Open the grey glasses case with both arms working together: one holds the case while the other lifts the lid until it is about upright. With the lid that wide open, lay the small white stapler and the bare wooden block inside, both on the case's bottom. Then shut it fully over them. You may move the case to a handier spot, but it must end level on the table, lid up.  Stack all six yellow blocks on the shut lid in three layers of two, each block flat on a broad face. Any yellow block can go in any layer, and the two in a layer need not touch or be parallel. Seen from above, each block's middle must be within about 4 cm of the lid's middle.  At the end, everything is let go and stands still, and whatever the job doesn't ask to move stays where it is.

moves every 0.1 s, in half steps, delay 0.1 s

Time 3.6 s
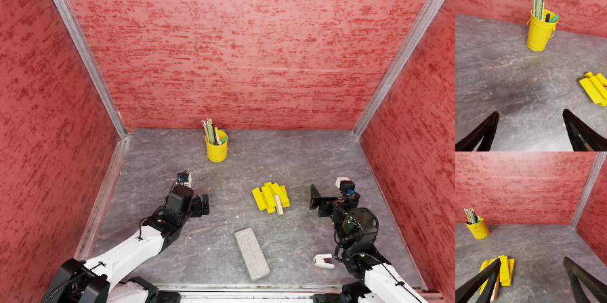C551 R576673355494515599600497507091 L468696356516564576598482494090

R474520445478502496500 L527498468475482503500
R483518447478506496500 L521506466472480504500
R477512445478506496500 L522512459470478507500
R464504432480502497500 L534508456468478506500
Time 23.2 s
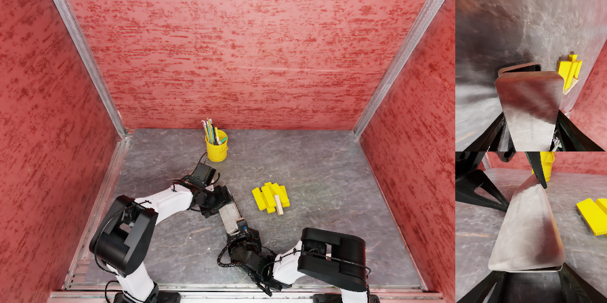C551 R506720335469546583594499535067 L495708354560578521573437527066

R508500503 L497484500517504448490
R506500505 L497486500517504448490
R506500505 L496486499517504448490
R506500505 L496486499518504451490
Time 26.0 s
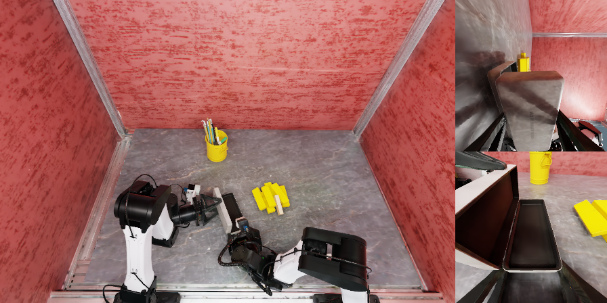C551 R506719336471544585594498533067 L491706353594512533510401507069

R500504497 L502498497502502501513
R480502490498492506500 L500502507
R472502484495488506500 L499502512500494503500
R472502484494488508500 L499502512500492503500
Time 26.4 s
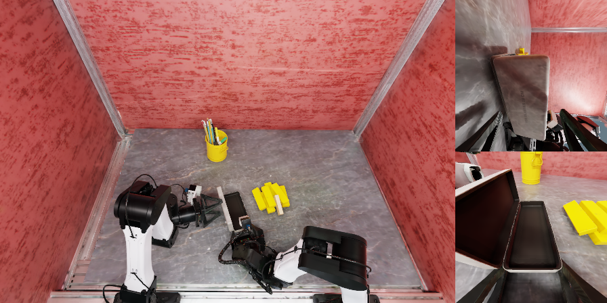C551 R510719338477544587596495528067 L491705351595511529509401506081

R474502488494488508500 L470498502500492507500
R474502488495488506500 L443494492496494512500
R475502486495488506500 L446496489496496512500
R480500490498492506500 L458492483493502510500
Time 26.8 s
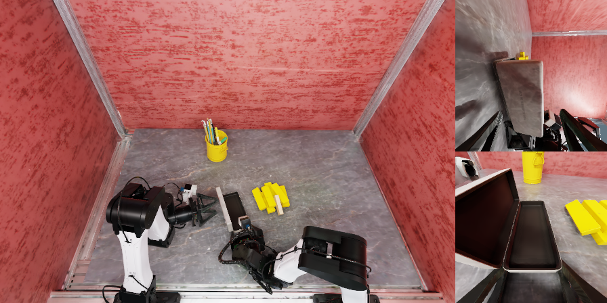C551 R509719338475545586595496530067 L486703353593513534512401504081

R486500492499494504500 L471496475488506509500
R492500497 L479488471484506511500
L481480478483502512500
R500498503500500500514 L485494476476502522495
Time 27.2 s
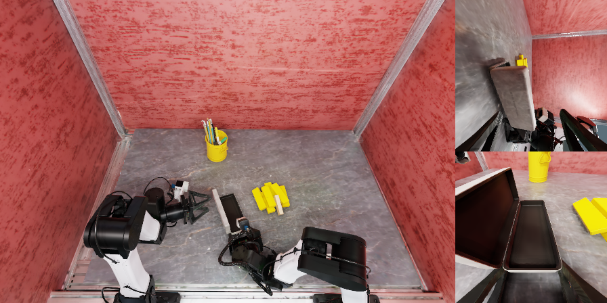C551 R507720336471545584594499534067 L480696351592517535517402502081

R502498501500502500506 L480510477467498533495
R503498502 L472524481463494542493
R505498504 L465536476459490550493
R506498505 L462550468454490553493
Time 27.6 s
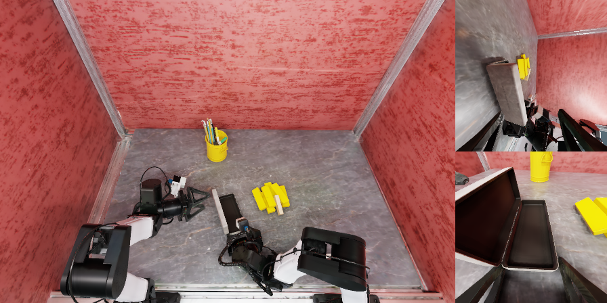C551 R506720336469546584594500534074 L478692351588533535533406508073

R506498505 L460552464453490555493
R513496483 L461544462457490555493
R520494460 L461536462459490557493
R522478459 L459530461462490556493
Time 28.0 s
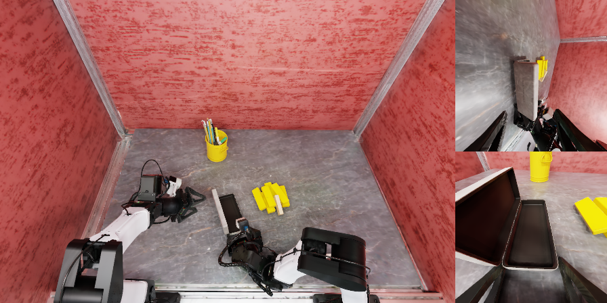C551 R507720334470545584594499534073 L473695348574559533554419524064

R522460469 L457526464463490558493
R526434495497506498500 L454524465463490558493
R530414510493508500500 L454522465465490556493
R545424524482508497495 L452520463465490556493
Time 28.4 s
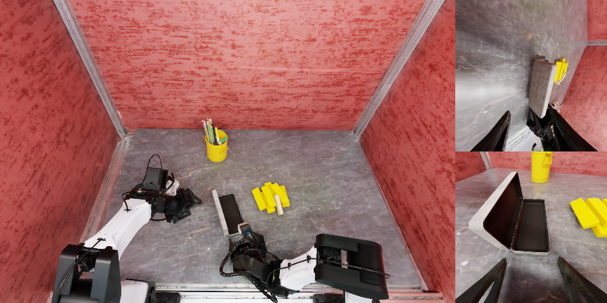C551 R509714330470547583594498535073 L469696346558577527569436534055

R556444533470508492495 L451522462463488558493
R568478540458508485493 L451524462462488559493
R573498536449506484493 L448522463462486559493
R577510531445504483493 L453524466467486550493
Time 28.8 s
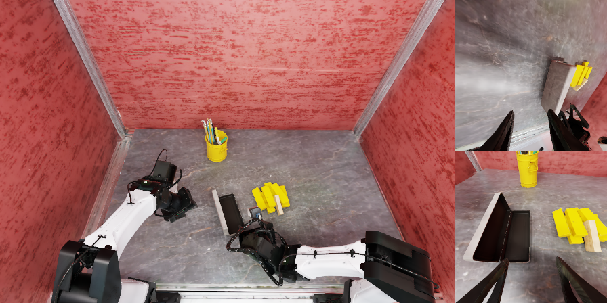C551 R517704337476557579596500529066 L465697344536591519581459541045

R575512527444500485493 L456524469470486542493
R572508525443498486493 L465520473477488530493
R567504524443496489493 L474512478483490519493
R563498520445496490493 L482506484487492513493
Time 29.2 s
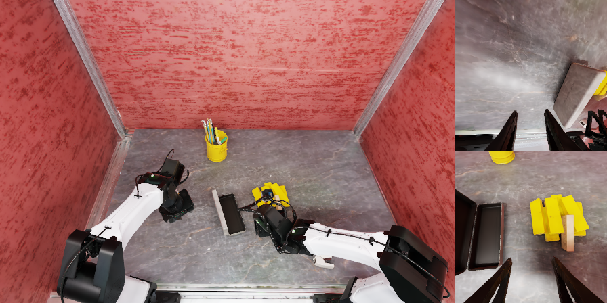C551 R533706346488579560598499520055 L460700341519597511585478547034

R556500515449494491493 L488504486490494510493
R542508505456492491493 L490502487491494508493
R535514497460492492493 L491502488490494507493
R531510496468494493493 L495502491491496505493
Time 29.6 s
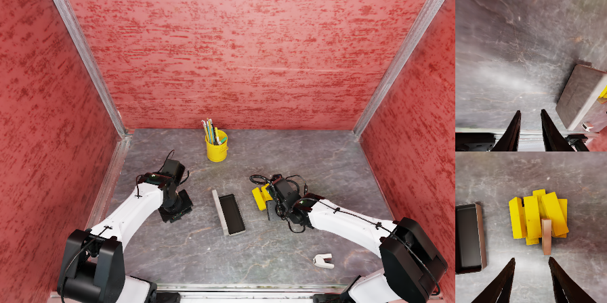C551 R541705351492589545598500518046 L459700341517598511585480549026

R526502500472494496493 L495504494494498505493
R522496504477496497493 L498504493496500502493
R519496505481496498493 L498502496497500500493
R510496500486496499494 L500500500500500500493
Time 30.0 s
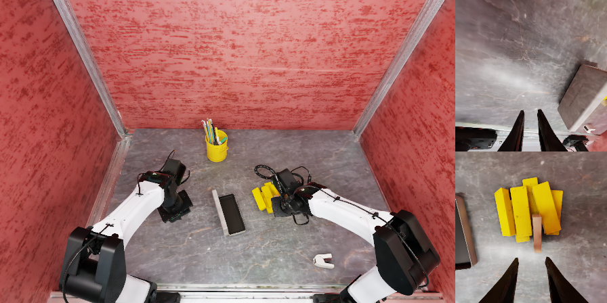C551 R545706352495594533598499518036 L459700340515599508585483550016

R506502499488496499500 L500500500500500500494
R505504504490498500500 L502500501501500498495
R505506509492498501500
R509506512492500501500
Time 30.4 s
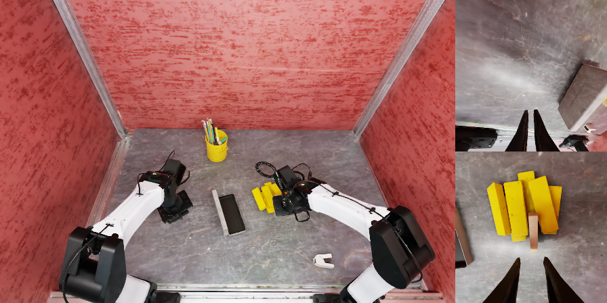C551 R547707352497596527598498519032 L459700340515599507585484551006

R504500508493498502500
R498496506
R495492504
R495492504
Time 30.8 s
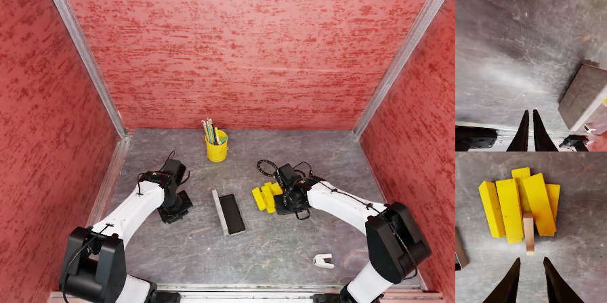C551 R548709353497597525598498519032 L459700340515599507585484551005

R495494504
R496494505
R498494503
hold
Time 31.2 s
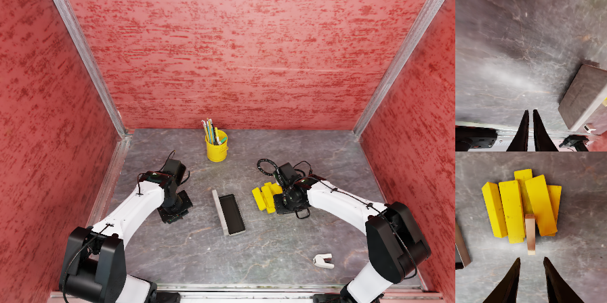C551 R548708353496597524598499519032 L459700340515599507585484551005

hold
hold
hold
hold
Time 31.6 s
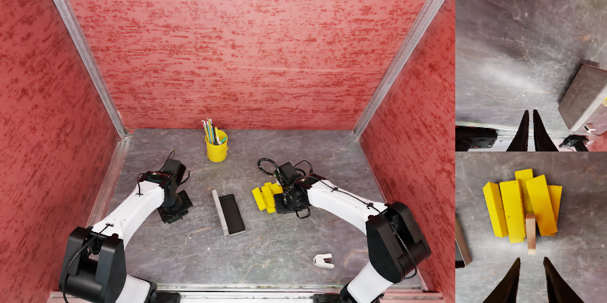C551 R548708353496597524598500520032 L459700339515599507585484551005

hold
R500514507
R497526513
R497532518503500500500
R495530516
R496524512
R498524509
